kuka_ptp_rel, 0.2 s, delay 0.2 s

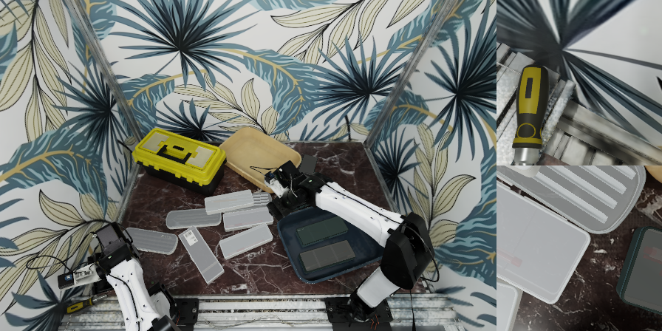R joints 38 95 77 -50 2 -1, 305 -71 133, 30 21 -93, 62 -79 2, 86. L joints 39 45 28 -44 -43 -70, 67 508 119, -17 76 -63, 89 39 23, 60. Camera -112 54 883, 63 -1 -78, -1 -100 1

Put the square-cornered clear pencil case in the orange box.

R: PTP_REL {A1 -0.54, A2 3.75, A3 3.96, A4 -0.16, A5 -4.65, A6 -7.73}
R: GRIP(86.3)
L: GRIP(59.2)
